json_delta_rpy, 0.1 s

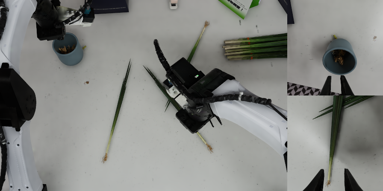R 257 -82 51, 4 3 -100, 70 -72 1, 29. L 473 296 124, 11 0 -99, -98 -19 -10, 17. Camera 12 -1 876, 35 7 -93, 4 -100 -6

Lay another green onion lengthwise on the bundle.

{"right": {"position": {"x": -0.2, "y": -0.2, "z": -0.4}, "rotation": {"roll": -0.2, "pitch": -0.1, "yaw": 0.0}, "grip": 0.32}, "left": {"grip": 0.19}}
